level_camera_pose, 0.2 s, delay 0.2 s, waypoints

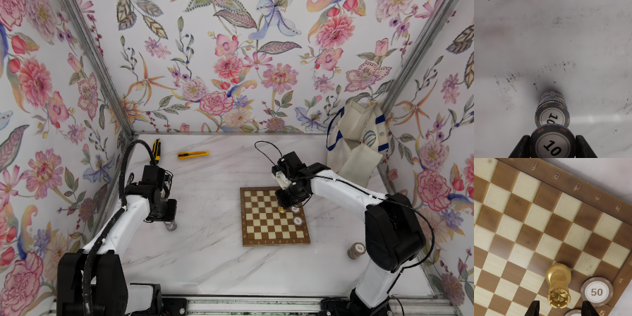R 175 803 459, -13 96 23, 89 1 45, 36. L -240 785 398, 1 96 28, 100 0 -4, 38. Camera 888, 0 77 64, 100 0 0
R544701365487596523589501545036 L440696350501596528600500496038

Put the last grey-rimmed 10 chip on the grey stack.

R543704365487596523589501545036 L440700350501596528600500496028
